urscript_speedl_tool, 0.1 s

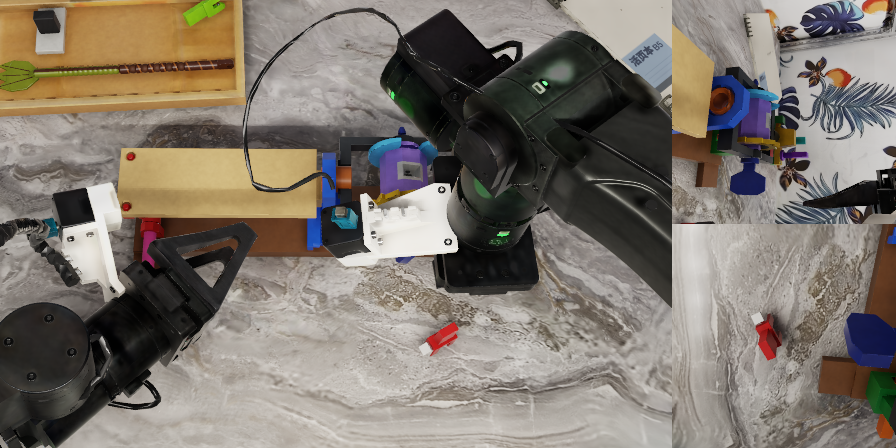R 116 657 224, -4 100 -5, -6 4 100, 32. L -66 645 229, 67 19 71, 27 -96 0, 52. Camera 834, 2 93 36, 100 -3 0

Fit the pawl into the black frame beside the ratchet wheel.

speedl(in_tool([0.000, -0.037, 0.044, -0.04, -0.11, -0.87]), a=5) # right
rq_move(170) # right
speedl(in_tool([-0.003, -0.015, 0.000, 0.07, 0.00, 0.00]), a=5) # left
rq_move(111) # left
